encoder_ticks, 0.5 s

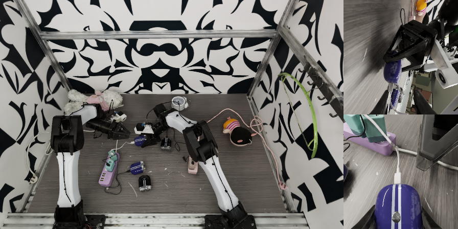R joints 32 146 116 -45 -54 -72, 382 85 32, -29 77 -57, 93 36 2, 57. L joints 3 141 105 -84 67 33, 391 157 73, -18 -93 -32, -6 -32 95, 31. Camera -132 -67 891, 63 0 -78, 0 -100 0
2412,3706,3372,1533,1435,1225,57,2077,3648,3243,1094,2809,2425,31

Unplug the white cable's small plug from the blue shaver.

2406,3690,3377,1534,1405,1210,15,2077,3648,3243,1094,2809,2425,30
